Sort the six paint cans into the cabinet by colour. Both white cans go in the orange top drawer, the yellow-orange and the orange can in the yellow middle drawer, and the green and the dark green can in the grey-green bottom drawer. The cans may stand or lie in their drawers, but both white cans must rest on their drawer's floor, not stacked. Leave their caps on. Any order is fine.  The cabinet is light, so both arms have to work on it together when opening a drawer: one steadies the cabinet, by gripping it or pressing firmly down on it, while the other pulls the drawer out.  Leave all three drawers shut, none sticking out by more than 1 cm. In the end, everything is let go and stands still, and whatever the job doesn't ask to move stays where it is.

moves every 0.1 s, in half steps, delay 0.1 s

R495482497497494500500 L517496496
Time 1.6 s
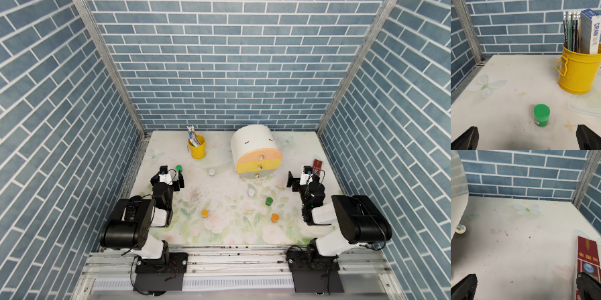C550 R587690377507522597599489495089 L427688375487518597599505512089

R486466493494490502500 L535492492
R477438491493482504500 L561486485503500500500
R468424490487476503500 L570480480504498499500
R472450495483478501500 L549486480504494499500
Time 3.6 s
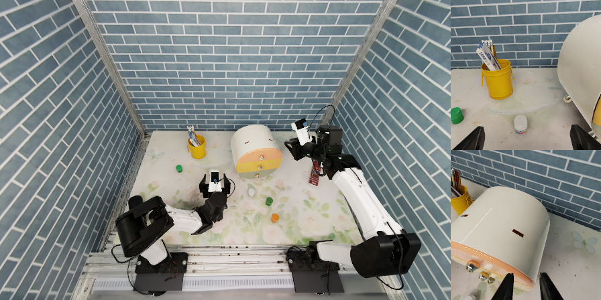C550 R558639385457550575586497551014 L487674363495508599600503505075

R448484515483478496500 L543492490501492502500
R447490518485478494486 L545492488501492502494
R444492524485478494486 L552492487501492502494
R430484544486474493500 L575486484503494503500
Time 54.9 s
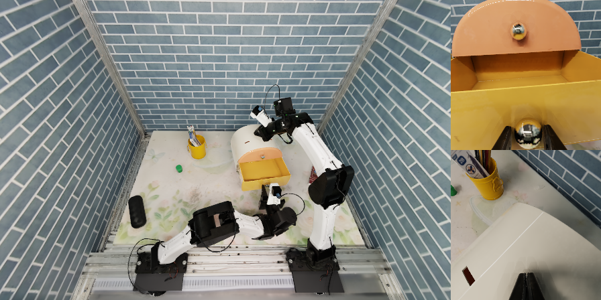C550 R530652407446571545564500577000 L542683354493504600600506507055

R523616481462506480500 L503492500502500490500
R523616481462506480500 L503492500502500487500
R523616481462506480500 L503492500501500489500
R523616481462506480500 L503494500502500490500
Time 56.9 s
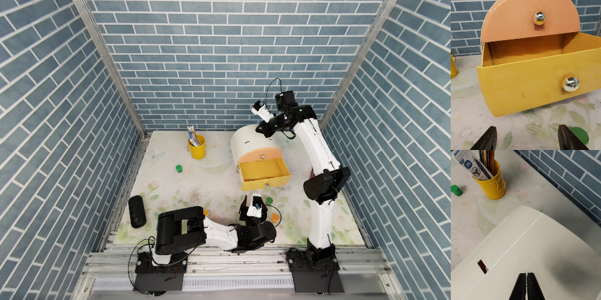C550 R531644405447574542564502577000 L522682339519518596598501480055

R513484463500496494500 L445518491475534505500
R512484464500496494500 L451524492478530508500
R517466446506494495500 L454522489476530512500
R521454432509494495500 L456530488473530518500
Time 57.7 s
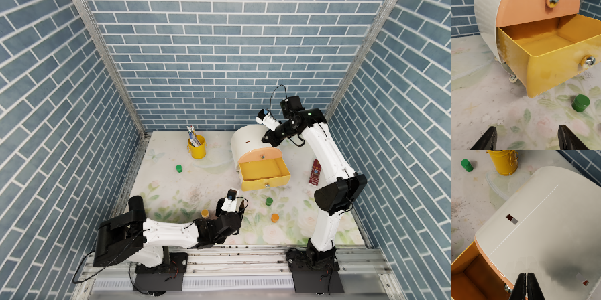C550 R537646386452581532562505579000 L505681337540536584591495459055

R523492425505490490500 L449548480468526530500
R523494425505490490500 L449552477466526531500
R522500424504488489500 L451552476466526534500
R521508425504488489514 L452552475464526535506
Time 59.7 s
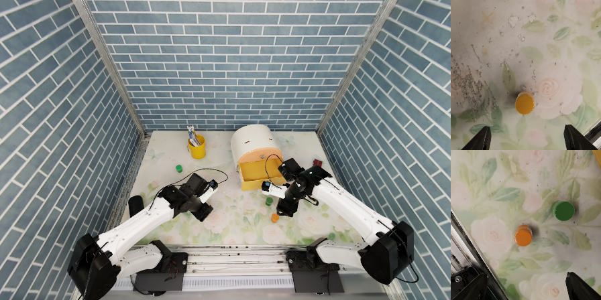C550 R554685329484599502541505591070 L472689331525593527570502429066

R497518503510498497500 L483514483482510513500
R497522497509498498500 L484514487483508511500
R497518500507500499500 L488512489485508510500
R497512505508500501500 L489510491486508509500
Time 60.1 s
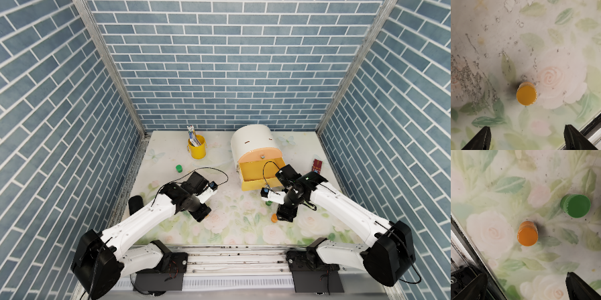C550 R555690326488599501539504592070 L469691330521595522568502427066

R494508508510500502500 L492512491487506506500
R492508509510500502500 L496514493488504505500
R492506512508502504500 L498518494488504505500
R490506513508502504500 L499520493490504503500
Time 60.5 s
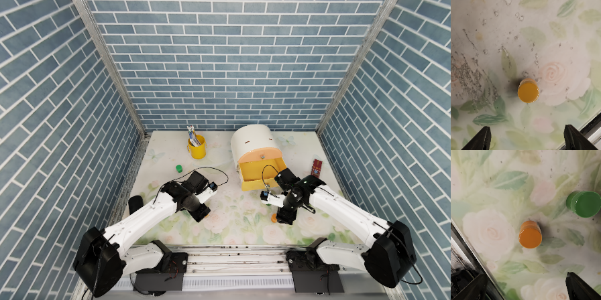C550 R555694325489599502538503592070 L469692330519596519567502426066

R490506513508502504500 L500522494490504503500
R492502512507502502500 L500518494491504502500
R492498512507500502500 L499518493490502503500
R493494514505500503500 L498516491491502502500
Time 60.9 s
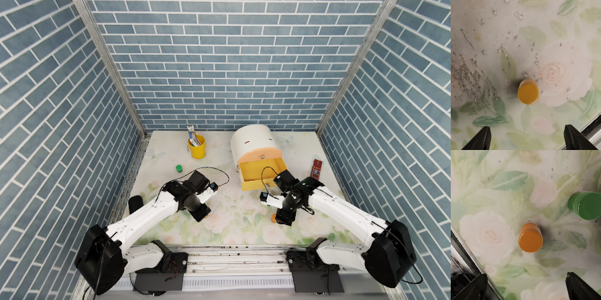C550 R554695325489599503538502592070 L469693330519596519566502425067

R493494514505502503500 L498516491491502502500
R493494511505502503500 L498516491491502502500
R493494511 L497516490490502503500
R495494510 L495514491491502502500
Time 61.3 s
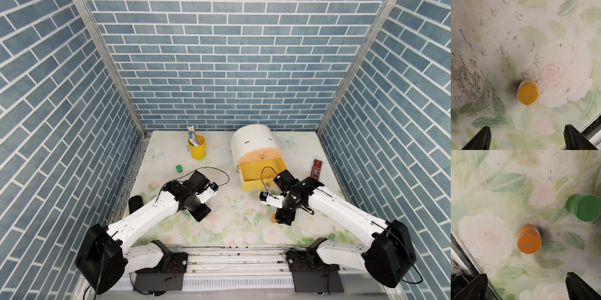C550 R554695326488599504539501592070 L469694330519597517566501425067

R496494508 L496510493494500502500
R497494505 L496504493
R498496504 L498502494
R498496504 L498502494
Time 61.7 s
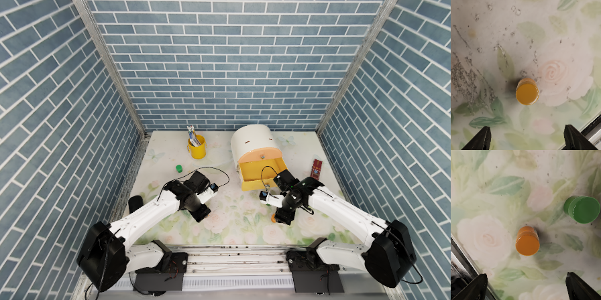C550 R554695326488599504539501592070 L469695330518597516566500425067

R498496504 L499502496
R500496503
R500496503
R498496501
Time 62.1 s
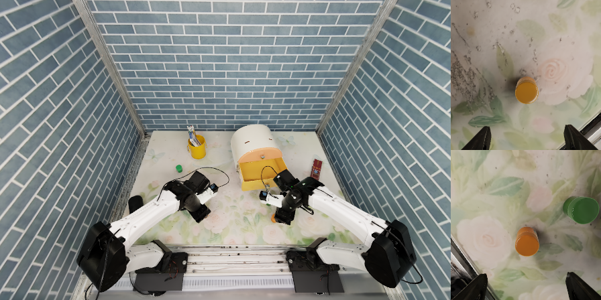C550 R554695327488599504539501592070 L468695329518597515566500425067

R500512503 L503516503
R500530503 L505534506
R500552503 L509554511
R503568497 L515556518
R503562497 L519542523506500495500
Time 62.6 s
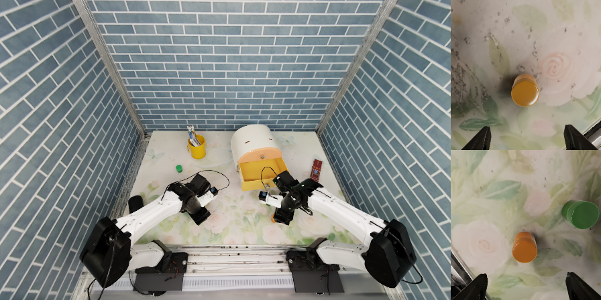C550 R553700327487599506539500592070 L467703328515598511566498425067

R498554501 L523530528509500492500
R497548503 L523524528510500494500
R498546501 L521522522509500492500
R500542497 L518520519508500494500
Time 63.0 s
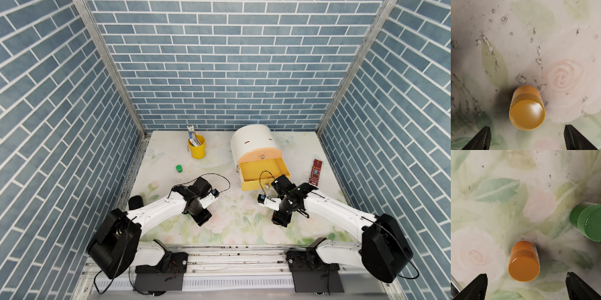C550 R553706328487599506539499592070 L469709330515598512566499425067

R500534497 L517514517508500494500
R502532496 L517512517506500495500
R502532493 L516512516506500495500
R502534490 L514514514505500496500
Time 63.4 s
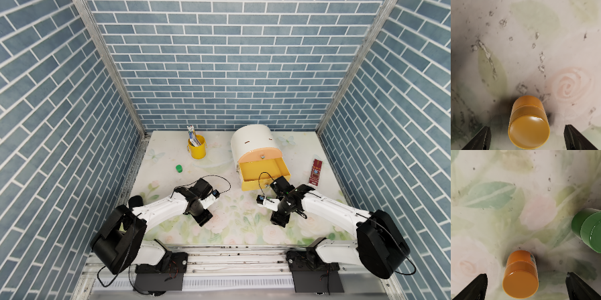C550 R552709329486599507539499592070 L470712331516598513566499425067

R504534489495500497500 L515512511505500496500
R504528489495498497500 L515506511505500496500
R505522488495498497500 L513500510505500496500
R505518488 L511498509505500496500
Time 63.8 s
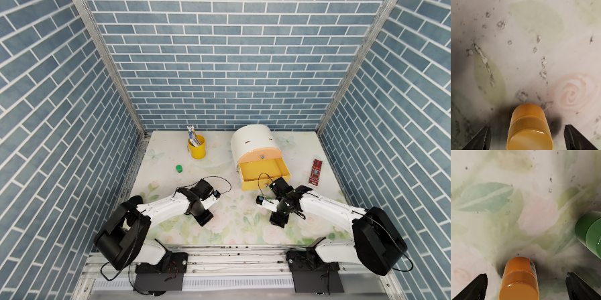C550 R552711329486599507540499592070 L470714331516598513566499425067

R507518486495498497500 L509498508
R506516485495498497500 L508498506
R507518484495498497500 L508498506
R507514486495498497500 L507500505
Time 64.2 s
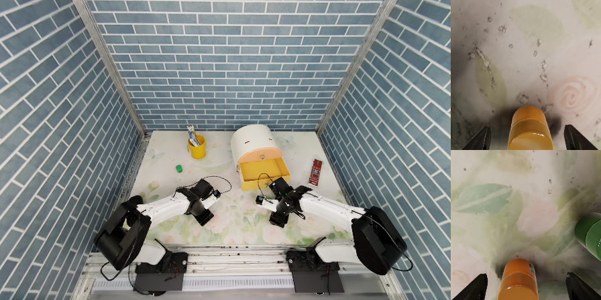C550 R553712328487599506539499592070 L471714332517597514566499425067

R504508492 L505500503
R500504497
hold
R499500498500500500460 L500500500500500500460
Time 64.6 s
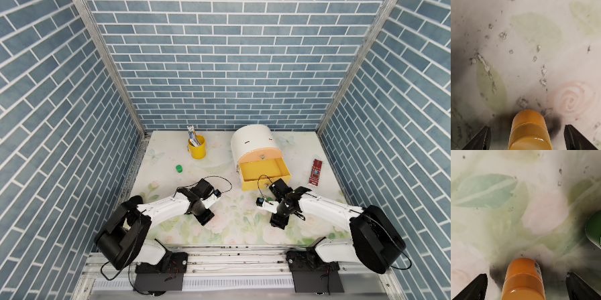C550 R553713328487599505539500592070 L471714332518597515566499425067

R500500497500500500460 L499500498500500500460
R502500499500500500473 L499500498500500500475
R502500499500500500492 L499500498500500500492
R502500499500500500492 L499500498500500500492
